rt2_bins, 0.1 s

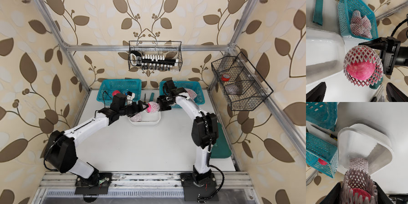R 415 -79 166, 22 49 -84, -89 -25 -39, 49. L 362 26 219, 46 -73 -51, -15 -63 76, 93. Camera -126 -47 890, 63 1 -78, 0 -100 -1

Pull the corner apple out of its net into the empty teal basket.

0 128 128 128 128 128 128 152 130 124 124 128 129 128 0
